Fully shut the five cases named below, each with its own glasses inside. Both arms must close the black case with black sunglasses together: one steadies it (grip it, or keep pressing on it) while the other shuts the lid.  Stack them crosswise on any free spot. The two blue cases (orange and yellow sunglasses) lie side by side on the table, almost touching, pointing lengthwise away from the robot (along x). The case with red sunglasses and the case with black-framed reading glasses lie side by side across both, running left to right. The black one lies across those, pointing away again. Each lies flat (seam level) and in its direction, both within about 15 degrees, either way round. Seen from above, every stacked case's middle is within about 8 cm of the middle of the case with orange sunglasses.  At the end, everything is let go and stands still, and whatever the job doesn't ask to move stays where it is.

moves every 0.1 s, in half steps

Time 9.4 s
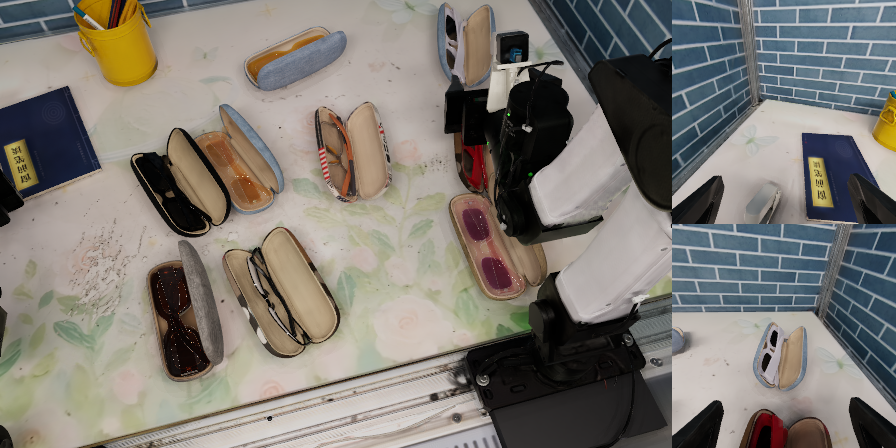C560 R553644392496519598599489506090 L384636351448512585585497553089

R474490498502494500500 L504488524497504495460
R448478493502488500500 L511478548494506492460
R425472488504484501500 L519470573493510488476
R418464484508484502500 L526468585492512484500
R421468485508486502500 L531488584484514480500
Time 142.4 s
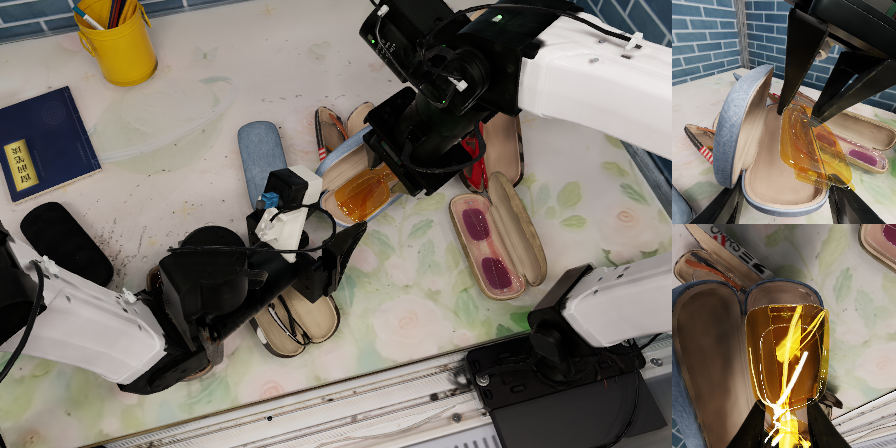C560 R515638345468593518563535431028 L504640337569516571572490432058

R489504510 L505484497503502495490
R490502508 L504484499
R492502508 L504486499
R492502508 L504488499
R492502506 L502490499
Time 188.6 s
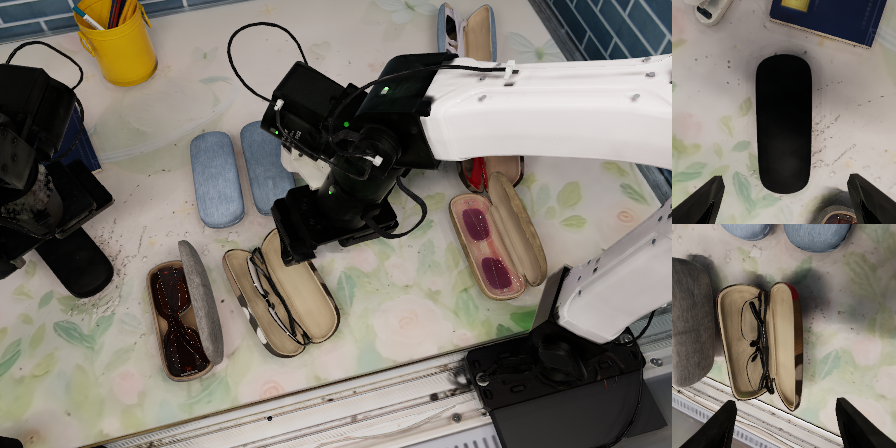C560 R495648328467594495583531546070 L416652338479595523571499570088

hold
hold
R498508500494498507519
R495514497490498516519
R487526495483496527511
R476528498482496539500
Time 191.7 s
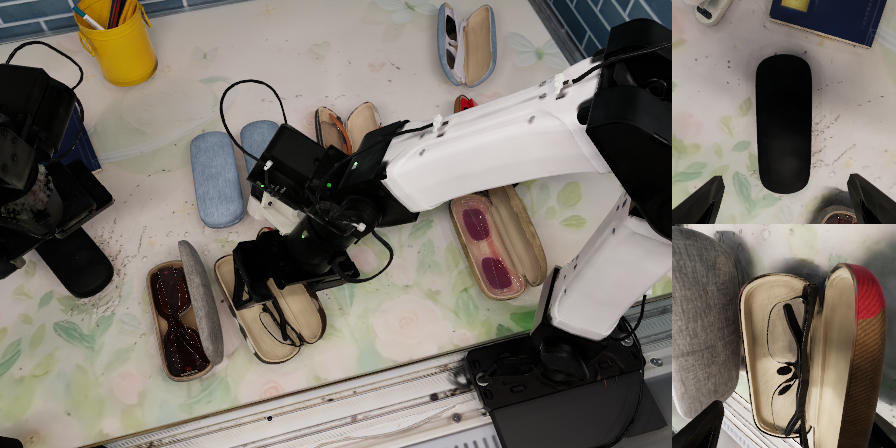C560 R481663320450584481574553541089 L416652338479595523571499570089

R509492521
R503504519506502500500
R499516514509500496500
R492526508510500492500
R486532505513500491500
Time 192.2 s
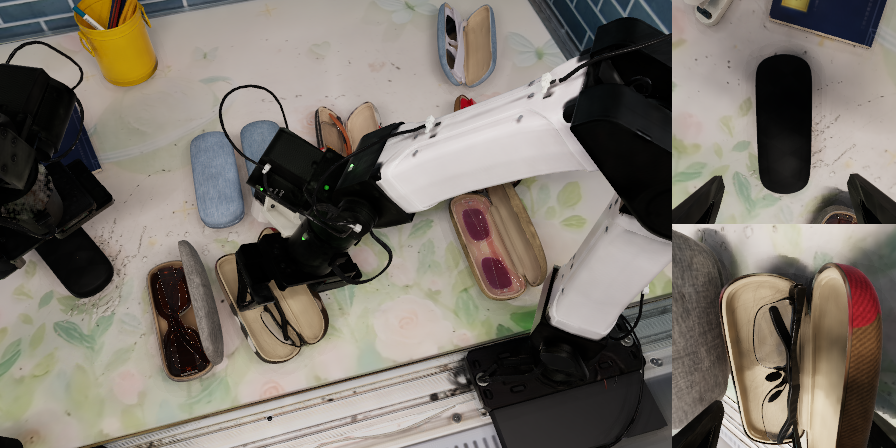C560 R482666320453586481576550541089 L416652338479595523571499570089

R484520506512500495500
R476502506510502500500
R471496507508502502500
R468496504505502503500
R472496505505502503500
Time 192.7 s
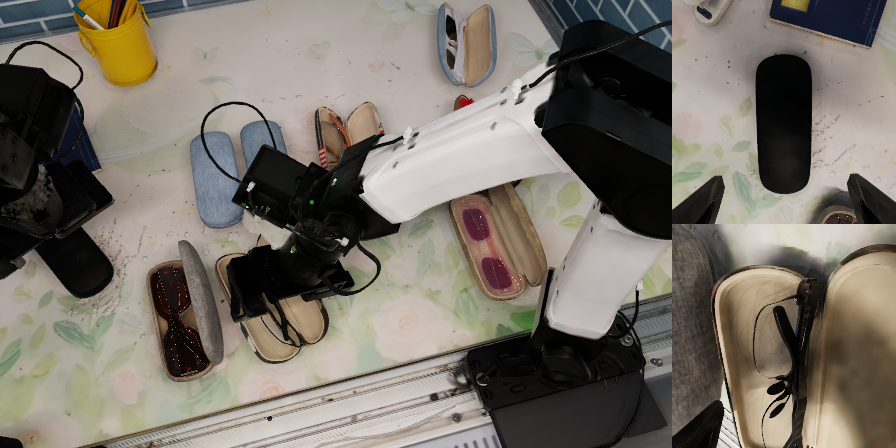C560 R480668319455588483577547543089 L416652338479595523571499570089

R482502508512502493500
R487506509517502480500
R493512513524502471500
R502514517525502465500
R508510518521502474500
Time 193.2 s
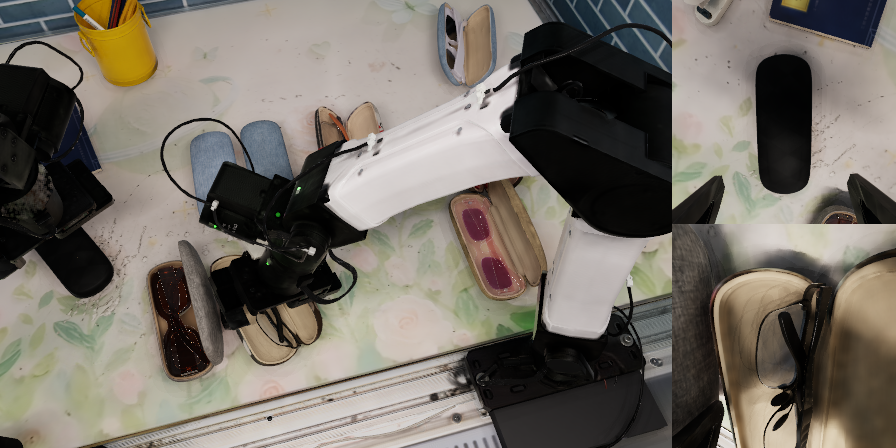C560 R478670318467594490581534548089 L416652338479595523571499570089

R510506519515504483500
R510504519511504490500
R508502516508504492500
R507502514508504494500
R507502514506504493500
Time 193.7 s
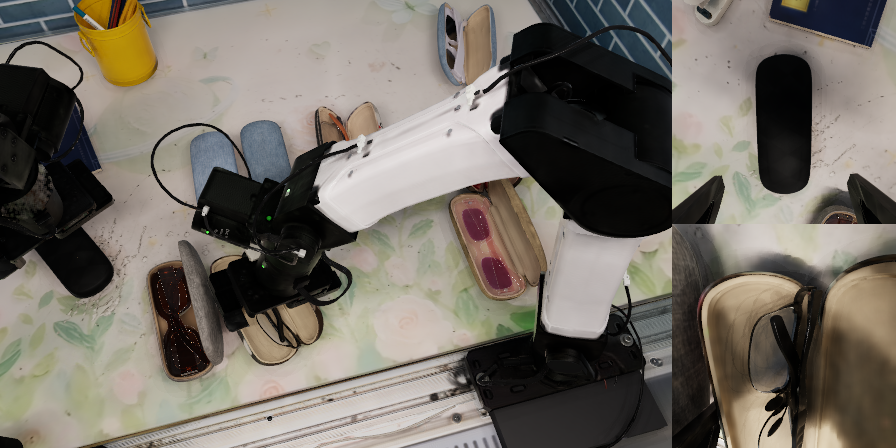C560 R478670319470595494583529548089 L416652338479595523571499570089

R503500511505502495500
R504500509
R502500507
R503500505
hold
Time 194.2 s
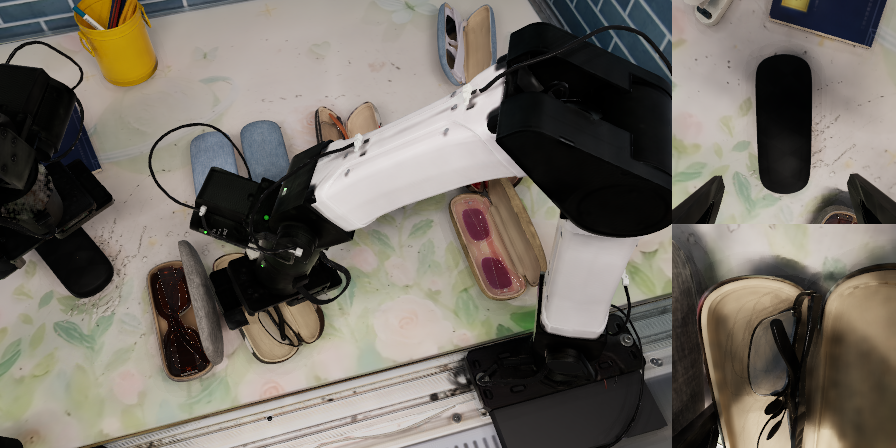C560 R479670320472596496584527548089 L416652338479595523571499570089

hold
hold
hold
R500498500500500500460
R500500500500500500460
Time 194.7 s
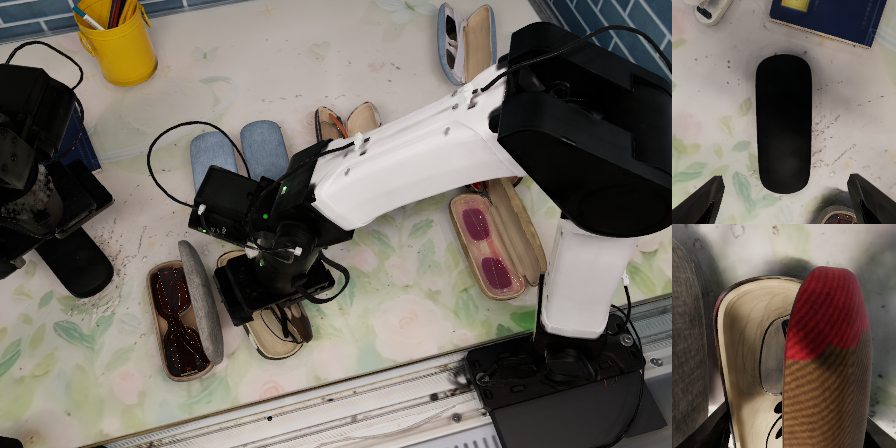C560 R478670320471596496584527548069 L416652338479595523571499570089

R502502500500500500472
R505506497498500500482
R505506497498500500482
R505506495498500500482
R505506495
R505506497
R505506497
R505506497
R505506495
R505506497
R505506497
R505506497
R503490495
R503476495
R505450497
R500422498
